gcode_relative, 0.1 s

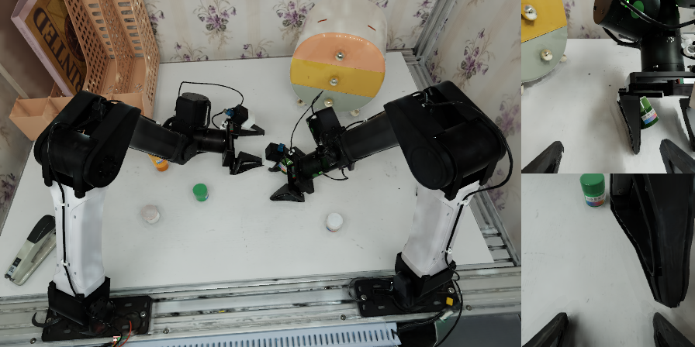R 284 -66 14, 1 78 -63, 100 -4 -3, 75. L 359 -37 64, -1 -96 -28, -100 1 3, 88. Camera -122 -8 718, 53 -3 -85, -7 -100 -1

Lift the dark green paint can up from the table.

T1 G91 G1 X0.0 Y0.0 Z0.0 A0.0 B0.0 C0.0 S75.3
T2 G91 G1 X0.0 Y0.0 Z0.0 A-0.2 B0.0 C0.1 S88.2
